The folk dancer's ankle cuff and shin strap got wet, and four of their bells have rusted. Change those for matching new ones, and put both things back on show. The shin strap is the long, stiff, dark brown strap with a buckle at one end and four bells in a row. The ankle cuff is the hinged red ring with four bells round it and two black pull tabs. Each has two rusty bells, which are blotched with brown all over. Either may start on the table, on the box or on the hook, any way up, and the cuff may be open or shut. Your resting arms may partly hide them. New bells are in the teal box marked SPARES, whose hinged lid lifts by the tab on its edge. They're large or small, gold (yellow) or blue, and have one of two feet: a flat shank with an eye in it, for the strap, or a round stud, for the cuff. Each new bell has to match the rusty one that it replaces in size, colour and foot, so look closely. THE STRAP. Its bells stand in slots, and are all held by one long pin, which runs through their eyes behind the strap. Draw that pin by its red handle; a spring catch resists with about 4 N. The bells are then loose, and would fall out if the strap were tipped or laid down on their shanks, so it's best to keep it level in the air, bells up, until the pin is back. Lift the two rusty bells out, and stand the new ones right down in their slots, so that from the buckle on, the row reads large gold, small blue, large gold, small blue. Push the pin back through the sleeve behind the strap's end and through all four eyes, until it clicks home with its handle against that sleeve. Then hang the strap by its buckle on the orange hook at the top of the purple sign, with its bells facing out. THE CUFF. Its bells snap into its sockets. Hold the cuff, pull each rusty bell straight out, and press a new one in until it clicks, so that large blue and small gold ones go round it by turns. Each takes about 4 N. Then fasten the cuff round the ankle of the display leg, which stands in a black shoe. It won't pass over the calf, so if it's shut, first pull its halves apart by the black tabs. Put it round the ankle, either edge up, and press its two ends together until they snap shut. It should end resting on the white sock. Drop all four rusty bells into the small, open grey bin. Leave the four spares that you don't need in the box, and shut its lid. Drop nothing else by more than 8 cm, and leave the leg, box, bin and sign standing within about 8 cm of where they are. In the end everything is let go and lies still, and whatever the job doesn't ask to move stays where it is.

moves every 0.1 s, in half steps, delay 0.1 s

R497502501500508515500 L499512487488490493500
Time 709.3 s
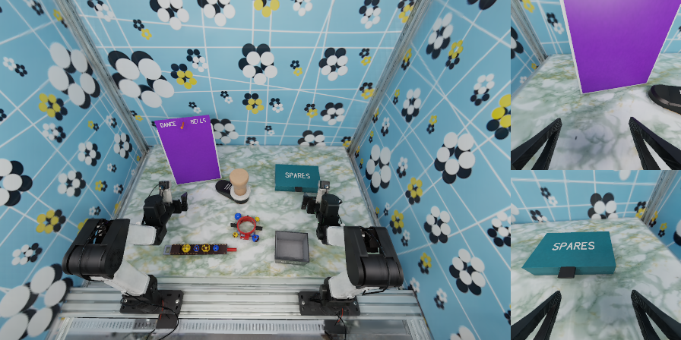C551 R568702375509542590599501490093 L412704380503536593600499498094

R497502501501518529500 L498524473478480486500
R488502502501524542500 L499520458471472477500
R482504501501526548500 L497508451471466472500
R480504500502528551500 L494502447468462469500
R484504502501530553500 L493502447466460468500
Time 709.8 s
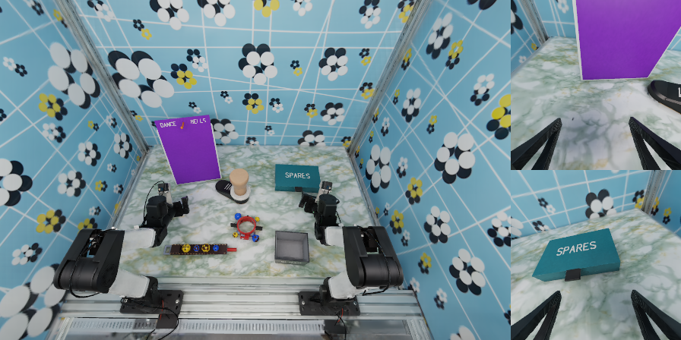C551 R565703375509543590596520481093 L413707373498548588599489509094

R484502502501532553500 L493504445463460469500
R484504502501532553500 L492506442463458469500
R484502502501532553500 L493510436461458468500
R486500503503532554500 L494510434461458468500
R485498504503534554460 L495504435461458468469
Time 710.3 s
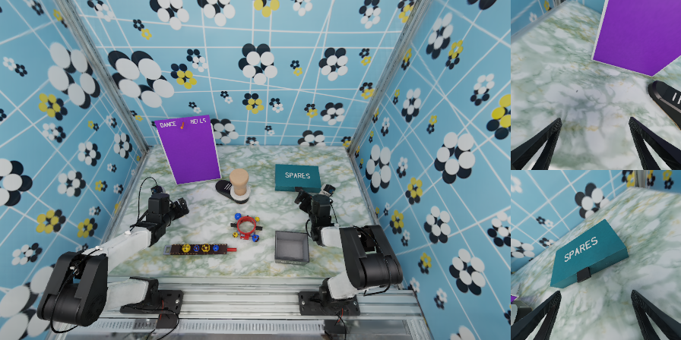C551 R561704374509546588581548467093 L414707363491566575591474533094

R484496506503534554460 L496498437463460469469
R483496508503534554469 L498496440465460470483
R484494511503534554489 L500496439465462470500
R484492513503532554494 L502498435464462467500
R484492513503532554500 L505496433464462467500
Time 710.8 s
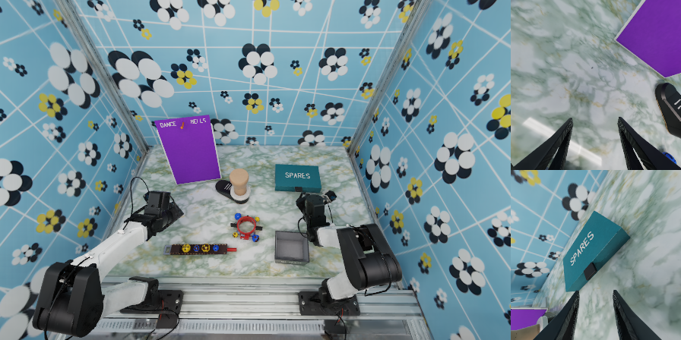C551 R556706374509549587555570455045 L414708353490582557575469558062

R485494515503532554500 L507494433465462465500
R484496517503532554500 L504492436467462466500
R487498520503532554500 L504494436465462465500
R488500523504532552500 L506494435465462465500
R493500525504530547500 L508492436465464465500
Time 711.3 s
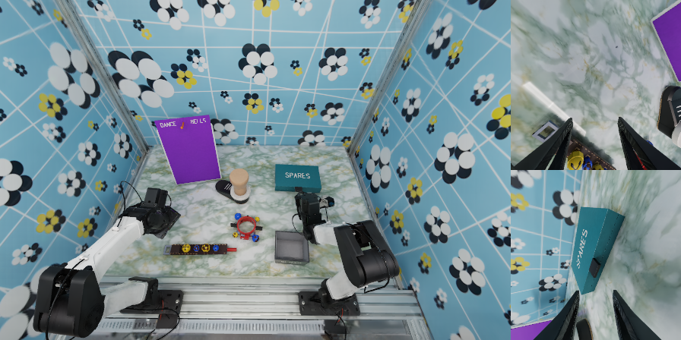C551 R552707375507552585521583448044 L416708343497593538554470579062

R497500527503526543500 L510494437464464467500
R500494524505520528500 L509494439464466467500
R501490518505514518500 L509494439464466467500
R502488516505508509500 L508498440464466467500
R503484514506506502500 L507498442464466467500
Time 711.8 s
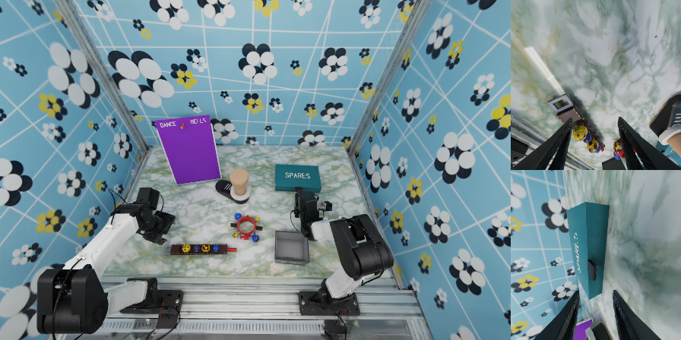C551 R551709377506554584498584446044 L417707333510597521530477593062

R503484514506504501500 L508498447467468471500
R503486514504504500500 L508496451470472474500
R502488512 L509496458473478477500
R501492507 L508494466479486482500
L506496470482486486500
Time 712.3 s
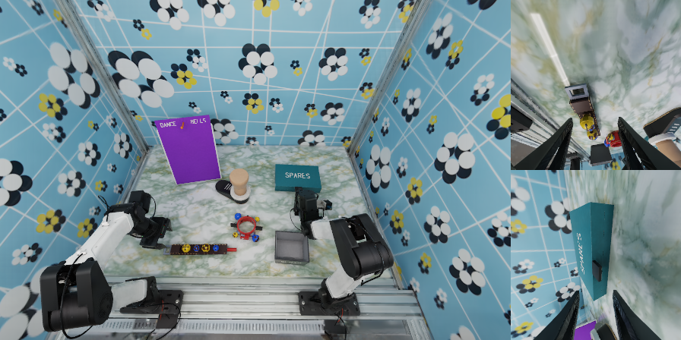C551 R551707378507552585496585448044 L417708327522597509510489599062

L505496469484486487500
L503498467480484485500
L502502464478484486500
L505504463478486486500
L508502466482490490500
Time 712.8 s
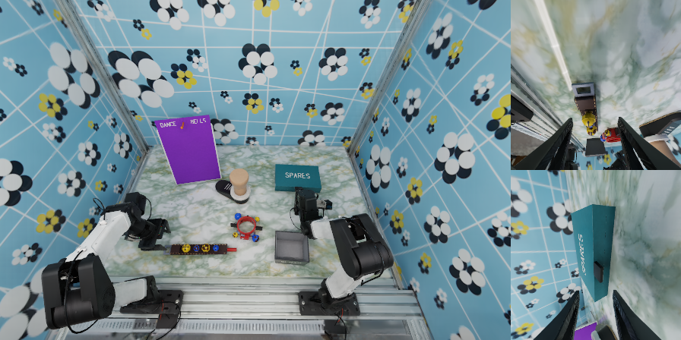C551 R552707378508552585496585448044 L417708325527596506502493600062

L508500471485494494500
L508498471485496494500
L507498473487496494500
L507498473487496494500
L505498478489498495500
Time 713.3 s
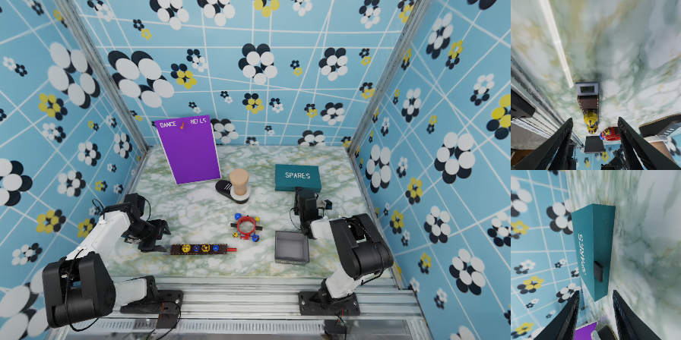C551 R551707378508552585496585448044 L417709323530595504500496600062

L503500484493498497500
L502500490
L502500494
hold
hold
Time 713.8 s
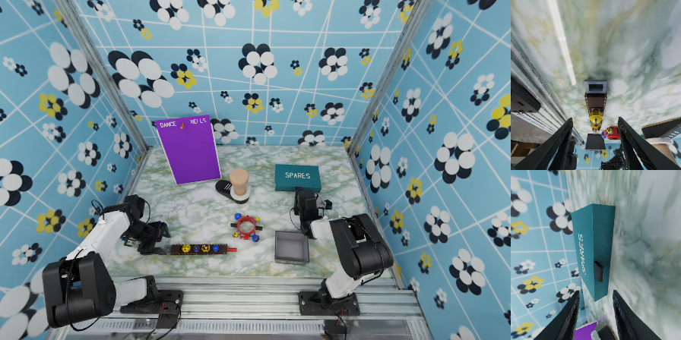C551 R551707378508552585496585448044 L418708321531595500498501600062

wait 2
R500504515502498501500 L502512512506500501500
R501508529504498502500 L504524521511498500500
R500516546 L509540525511498500500
R502512555508498501500 L511550529513498499500
R506508557508500501500 L516554524511498500500
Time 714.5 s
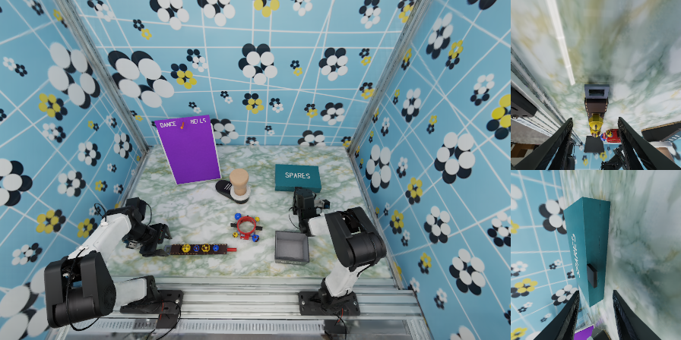C551 R551712382507554584496584446044 L419713320532595501496500600062

R509508554506500501500 L515552522509498499500
R508498538506500501500 L515544515504500500500
R506490522506498501500 L517540507503502499500
R506486511502498501500 L512526507
R506482511500498500500 L507514509
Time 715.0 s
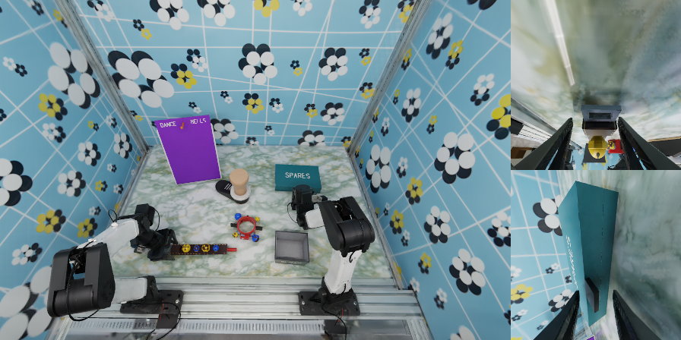C551 R551715388508554584496584446044 L422722319533594500496501600062

R507470514 L502504516
R508458512498498499500 L501502513
R509448510 L502502510
R509438508498498499500 L502502510
R508424517 L501502507
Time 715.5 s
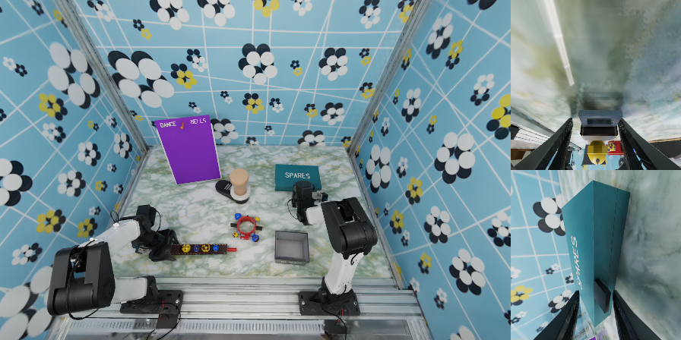C551 R551712390508556582497583444044 L422723320533594501496500600062

R509414525496498500500 L500502504
R509398541 L500500504502500501460
R509384554 L501500503500500500460
R509400545508498501500 L500500500500500500460
R511410546506498502500 L500500500500500500461
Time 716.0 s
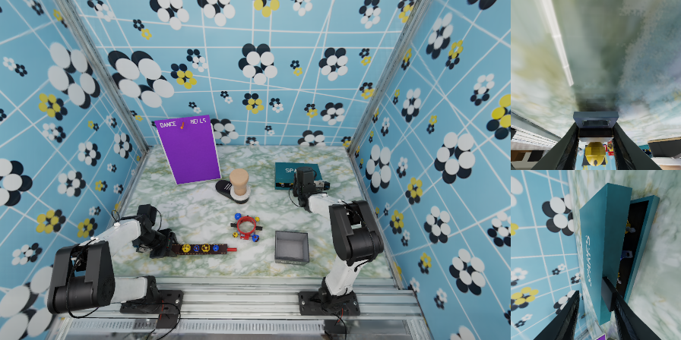C551 R551700396508560579497580440044 L423723321533594502497499600040

R510416548 L500498500500500500461
R510422548 L500500500500500500461
R510430559
R511450561
R511462555
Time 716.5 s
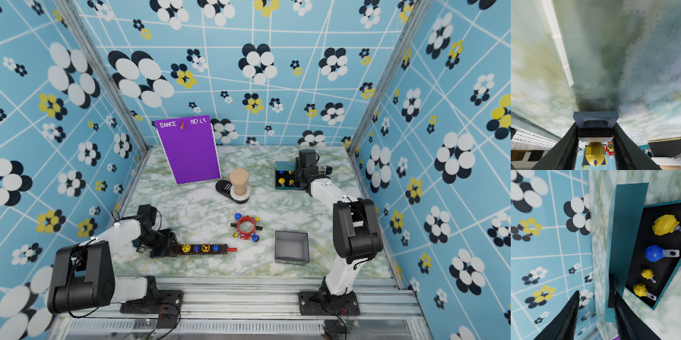C551 R552686406508559581496581441044 L423723321533594502497499600040

R512464564
R514466569497498501500
R513470565
R515476567 L500482489494500499490
R514482569 L502464479489500500490
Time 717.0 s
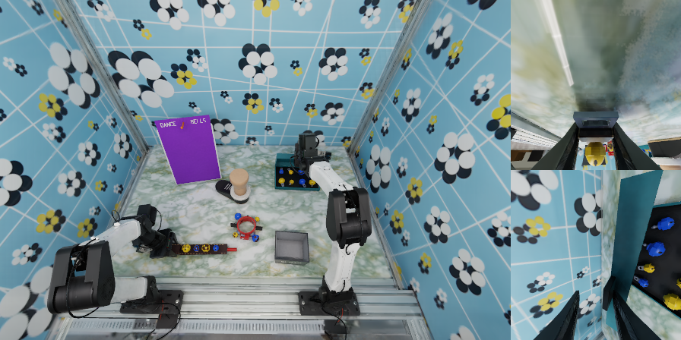C551 R552680420507560580496580440044 L423723321533594502497499600040

R513484565 L503458477489500500490
R514492563 L500446496498500499490
R515496561 L498440510506500501490
R515502565 L499454513
R516506564 L499470506
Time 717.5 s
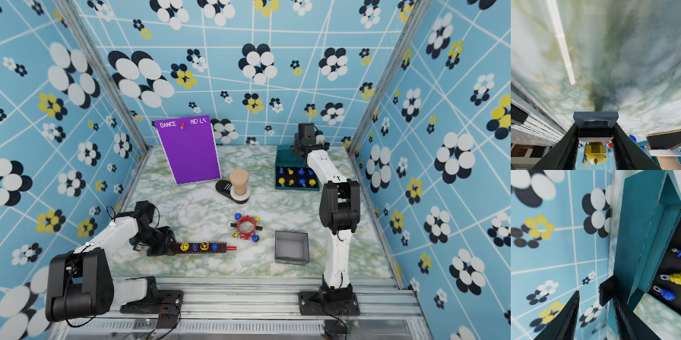C551 R553679435507560580496580440044 L422715321532595502497499600040

R515506561502500501500 L500486496
R516504564504500502500 L500488496
R514500543 L501488498
R514496523 L500490500
R512484492504498500500 L499490502
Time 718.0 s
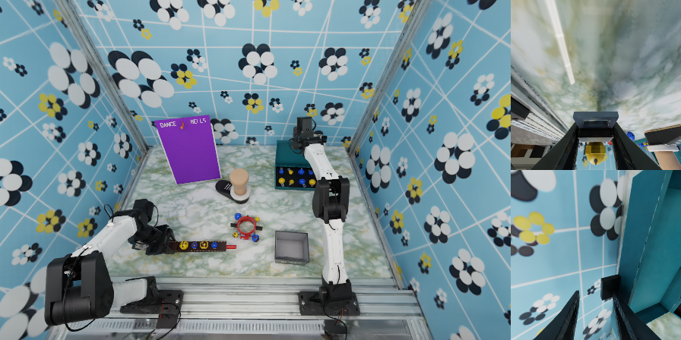C551 R554681445507559580496581441044 L423714320533595501497500600040

R511472479 L500492504
R506466450502494496500 L500494504
R501446426499488493500
R494460419489478484500
R488476427485468480500
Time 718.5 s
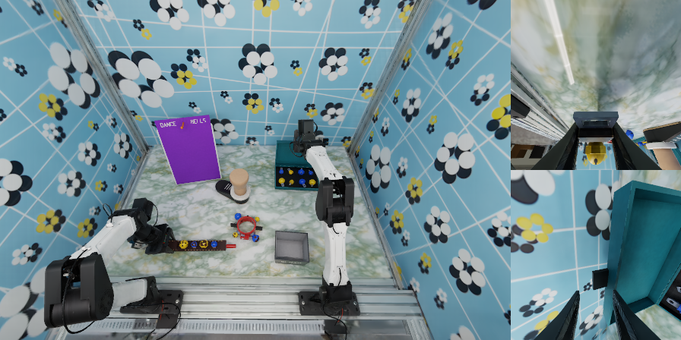C551 R554680438507561579499579439044 L422713321532595502497499600040

R485494435480462476500
R481510433477458473500
R480514430475456472500
R479508428475454472500
R476502429477454473500
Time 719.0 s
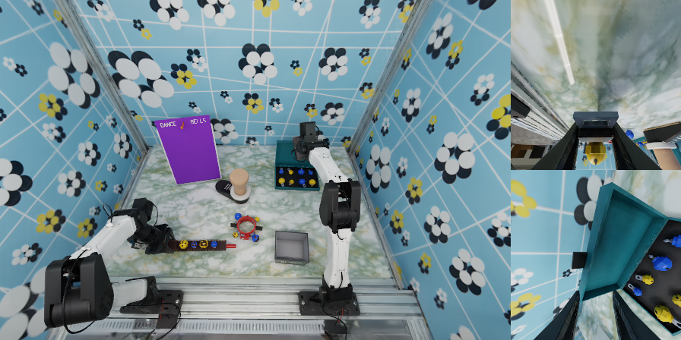C551 R552683427501571570523568430044 L422713321532595502497499600040

R474498428479454473500
R473500425479454473500
R475502426476454474500
R477504427476456474500
R479504428476456474500
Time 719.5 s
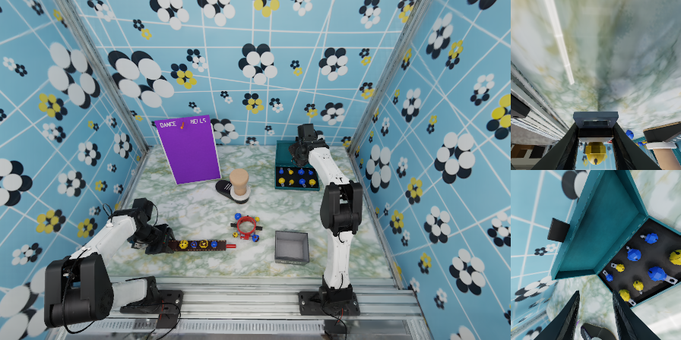C551 R548687416497582558552551431044 L422713321532595502497499600040

R477498431480458476500
R478492434482458477500
R485484450489470484500
R489482454488474486500
R492482457490476487500
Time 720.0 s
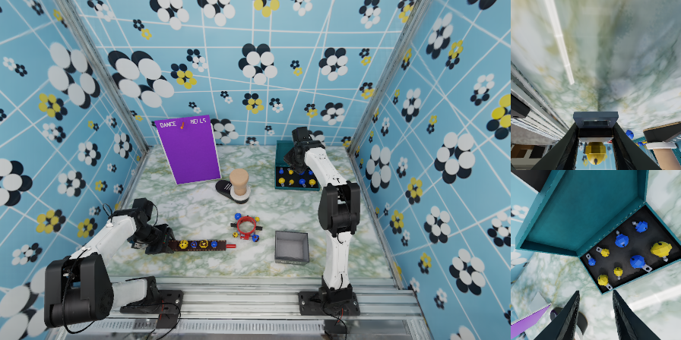C551 R544691407497589545572533439044 L422713321532595502497499600040

R493482460490478487500
R494476469496482489500
R496474474498484490500
R497474477499486491500
R497474477499488491500
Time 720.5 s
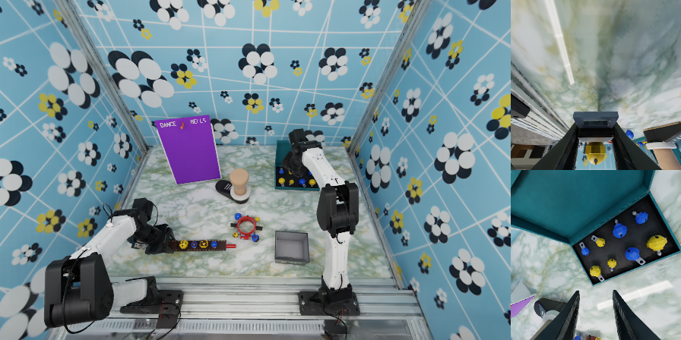C551 R542693402498593538581524446044 L422713321532595502497499600040

R494474478499488493500
R495474476497488492500
R498474480499490493500
R502470486502494496500
R504470491
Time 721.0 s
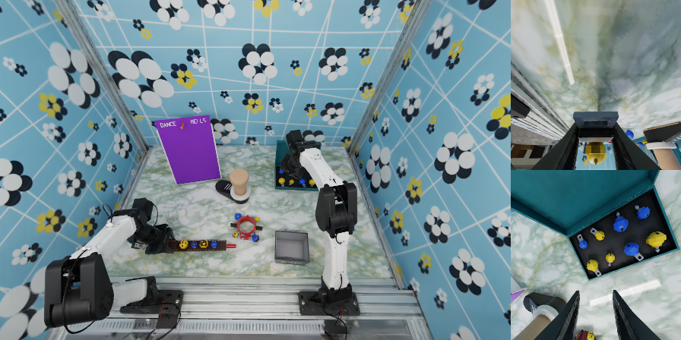C551 R540694399499594534585518451044 L422713321532595502497499600040

R505470493
R504470495
R504470495
R504470495
R503476497
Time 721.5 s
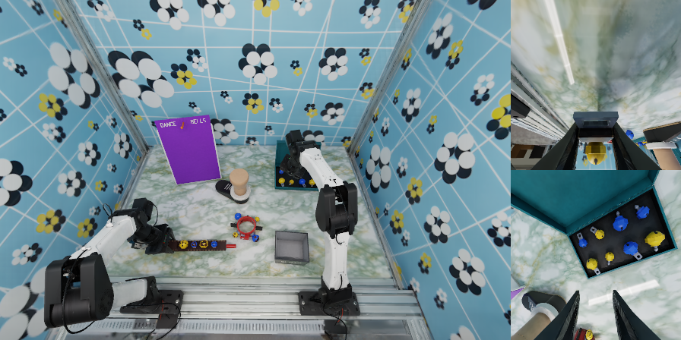C551 R540693399500594534586518452044 L423713321532595502497499600040

R503486499
R504496502
R502504501
R502504501
R501506503
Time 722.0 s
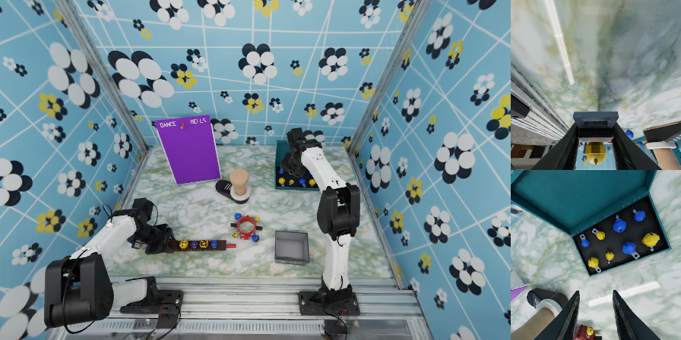C551 R541690398499593536586519453044 L423713321532595502497499600040

R501506503
R501504503
R501506503
R499506502
R500506500
R500506500
R485500489510488498500 L502494510498512499490
R470494478519474497500 L505486519497524501490
R457490453521466496500 L506480531496532500490
R441472444525462498500 L509480530494538499490
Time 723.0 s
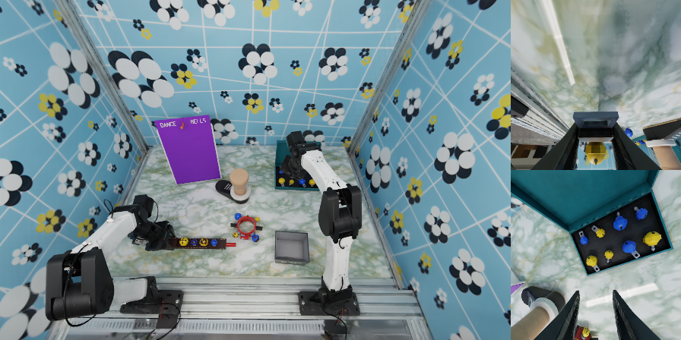C551 R540692395499593537589518458044 L423712325533595501502498600040

R437464444527462498500 L509482525491538501490
R438472443524464500500 L509482524491536501490
R442484438520466498500 L508482523491534501490
R443490434516466498500 L507482525492532503490
R460492457513476499500 L502490510490524502490
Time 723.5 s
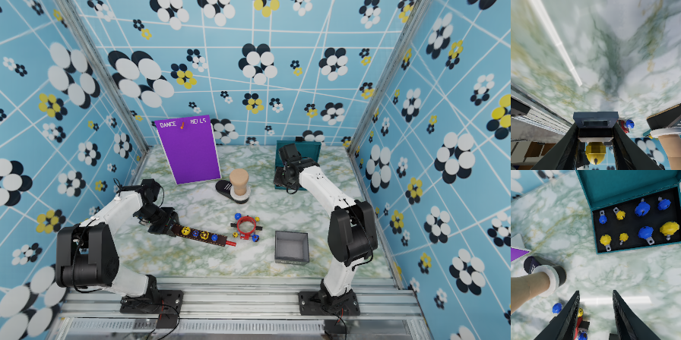C551 R529689381491588546596519481044 L424707335533594495522498597040

R460490457513476499500 L502490510489526504490
R457492449515474500500 L501490513489528504490
R447496431514470497500 L502486525489530504490
R438492427516466498500 L503484529491532505490
R437488434518466499500 L502482525489534506490
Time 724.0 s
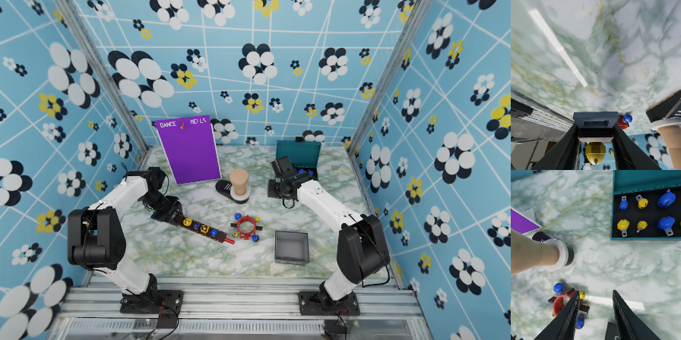C551 R520688369484586549598518500044 L426703344532594490537497593040

R442492438518468499500 L502484520489534506490
R444494437518468499488 L503486523489534506490
R443494436518468499488 L502486525489534506490
R444494439518468499493 L502488527489532506490
R441494440518468499500 L499494506489524506490
